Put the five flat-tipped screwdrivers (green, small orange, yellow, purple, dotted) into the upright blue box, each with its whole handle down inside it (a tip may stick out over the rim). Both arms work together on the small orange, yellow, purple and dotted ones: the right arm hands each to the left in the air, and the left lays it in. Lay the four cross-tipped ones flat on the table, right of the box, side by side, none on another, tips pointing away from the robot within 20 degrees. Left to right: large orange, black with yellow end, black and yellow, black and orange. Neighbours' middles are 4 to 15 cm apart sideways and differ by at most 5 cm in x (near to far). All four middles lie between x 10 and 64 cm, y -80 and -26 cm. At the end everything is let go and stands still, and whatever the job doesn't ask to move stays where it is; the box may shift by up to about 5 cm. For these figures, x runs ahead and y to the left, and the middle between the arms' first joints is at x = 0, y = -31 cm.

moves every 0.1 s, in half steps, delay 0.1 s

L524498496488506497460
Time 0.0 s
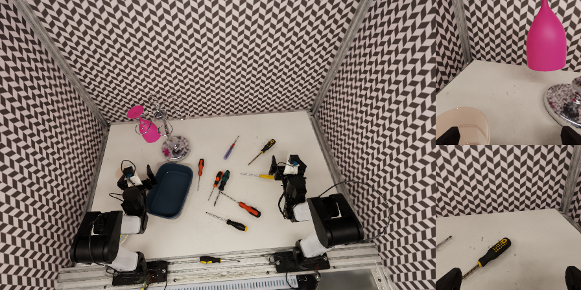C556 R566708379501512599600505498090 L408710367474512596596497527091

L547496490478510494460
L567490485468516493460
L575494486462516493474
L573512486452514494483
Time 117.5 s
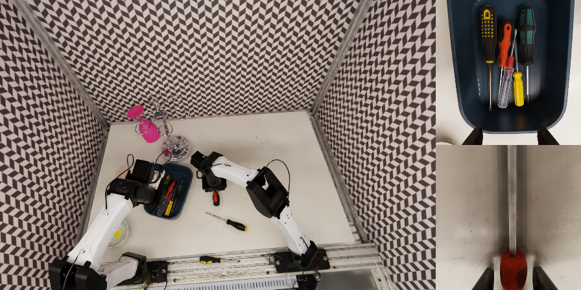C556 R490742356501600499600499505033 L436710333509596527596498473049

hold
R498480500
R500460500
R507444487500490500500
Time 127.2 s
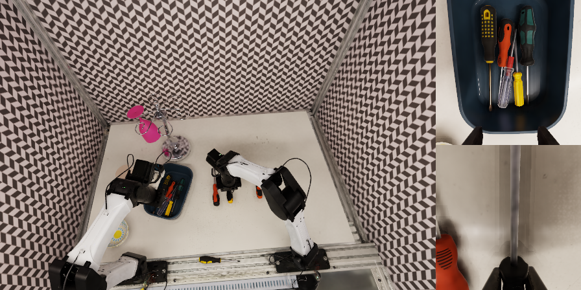C556 R505739355502600499600498508019 L436710333509596527596498473049

R503516508
R503514508
R503510508
R503504508
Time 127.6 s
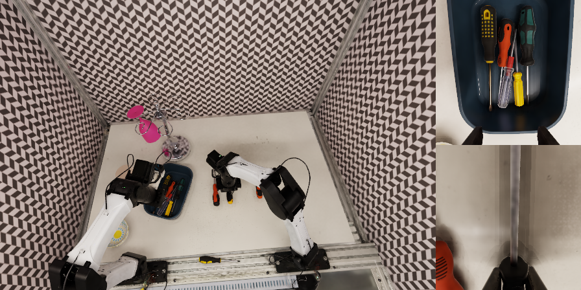C556 R505741355502600499600499508019 L436710333509596527596498473049

R503502506
R505502506
R506502504
R504500504
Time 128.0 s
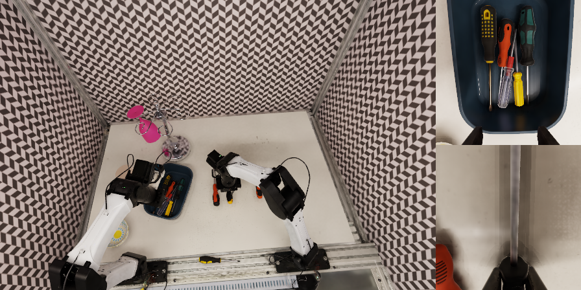C556 R506741356501600500600499507019 L436710333509596527596498473049

hold
hold
hold
R500500500498500500516 L515506483498512502500
R500500500498500500517 L533510467496524502500
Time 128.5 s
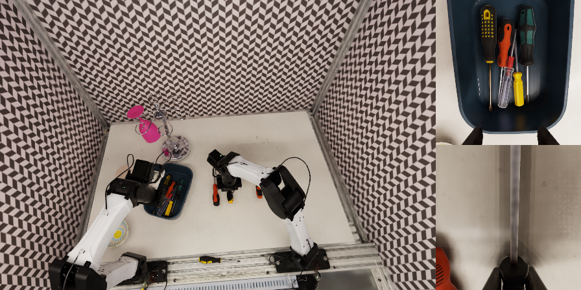C556 R506742356501600500600499506020 L436710333509596527596498472049

R500480500500500502514 L546514448494536503500
R500460500 L550522434490542505500
R512440503 L548528428485544507500
R523422508506500502500 L548530426483544509500
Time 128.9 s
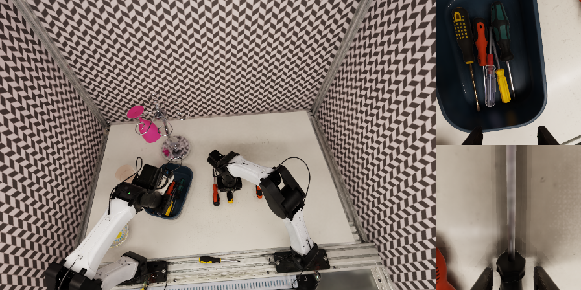C556 R507741356502600498600498506034 L445710326513596524589499454049

R545418512510500503516 L546530426483544509500
R559418515516498505516 L546528426485544509500
R571430514518496503509 L542528425485544511500
R581448511516494501500 L542526427487544511500
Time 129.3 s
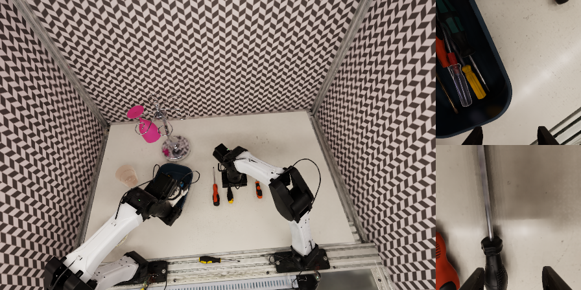C556 R513733357500600500600500503049 L453712318515597517577499436049

R579460514518494499500 L540528427487544513500
R577462518520492500500 L538530429487542515500
R574460522522492500500 L538532429487542517500
R572458524524492502500 L536532431487542517500
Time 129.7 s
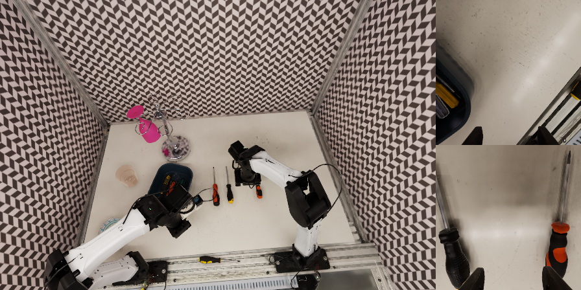C556 R526729358500600504600500503049 L463714307516598510558499419049

R574458524524492502500 L535530435489540517500
R574460522522492500500 L535528437491540517500
R572460524522492500500 L539524439493542517500
R572460522522490500500 L543518441497542516500
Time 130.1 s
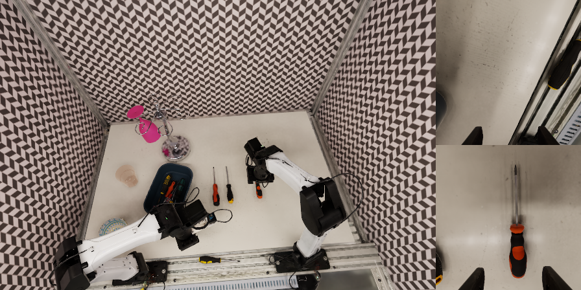C556 R540725360499599511600501502049 L471719295510600501535498406049

R575462520522490500500 L547514446499542514500
R575460520522490500500 L547514446499542514500
R571460520522490500500 L544520447499542514500
R569462520522490500500 L544524449499542514500
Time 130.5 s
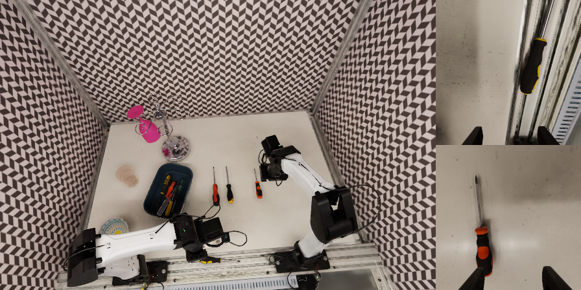C556 R553721362499599517600500502049 L479721286504600499512498401049

R567462517522490500500 L531536462499534512500
R565464517522490500500 L522544476501524508500
R541468515518488501500 L509536489502514506500
R533470515518488501500 L500526494502508504500
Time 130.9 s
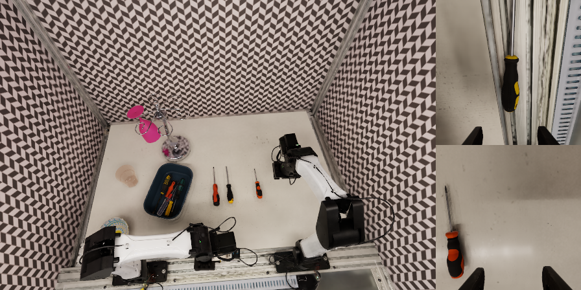C556 R565718364500597523600499501049 L485725281502600499498499400049

R529472514516488501500 L490520495500504506500
R531472513516490503500 L484520497499504508500
R527472512516492501500 L482518497499504510500
R519472512516492501500 L482518497499504510500
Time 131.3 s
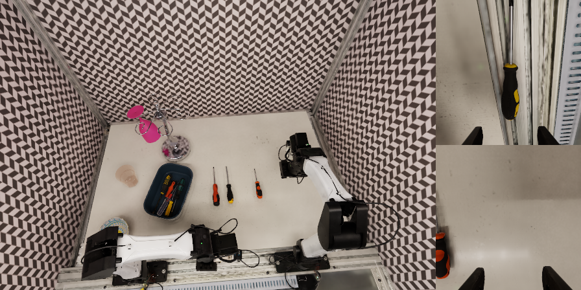C556 R571717365500597525600500502049 L486726281503600499497499400049

R511474511516492501500 L484514497499502510500
R513474511514492501500 L488510497499502508500
R513476509514494501500 L492504497
R513476509514494501500 L492502497
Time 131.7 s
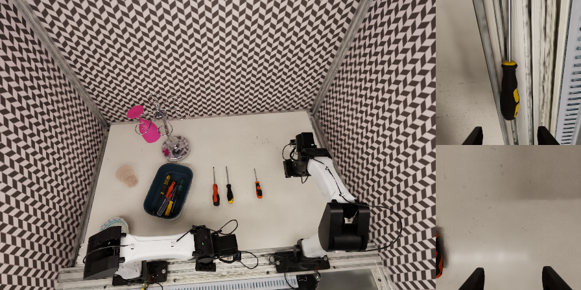C556 R573716365499596526600500503049 L484727281500600499496499400049

R511474511514494501500 L494500500
R507474511514494501500 L494500500
R501476510514494501500
R497476510514494501500
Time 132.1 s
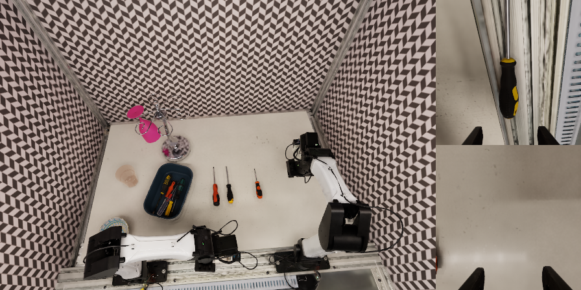C556 R576716366499596527600500504049 L484727280499600499496499400049

R495476510514494501500
R497476510512496501500
R497478508512496501500
R497482508510496501500
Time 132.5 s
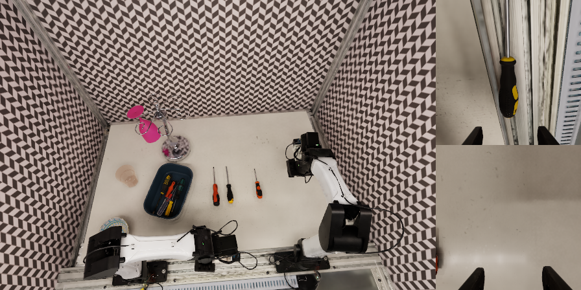C556 R575714366498596529600500505049 L483727280498600499496498400049

R498488506508498501500
R498498502
R500502500
hold
